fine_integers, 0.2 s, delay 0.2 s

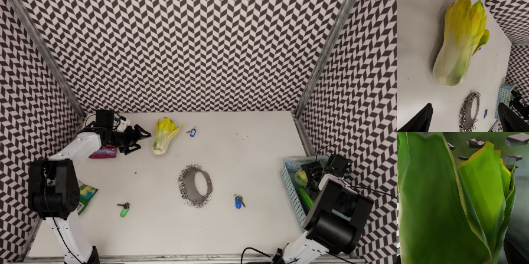R 328 -504 38, 52 -17 -84, -84 -24 -48, 92. L 470 188 124, 40 -65 -65, 17 -64 75, 82. Camera -109 -48 883, 64 0 -77, -1 -100 -1
32789,-50437,3832,-21856,17876,-7863,9182,47015,18850,12423,22718,4059,3895,8160

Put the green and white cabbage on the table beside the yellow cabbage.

33205,-50443,4348,-21818,17540,-8140,9258,47015,18850,12423,22725,4080,3888,8178
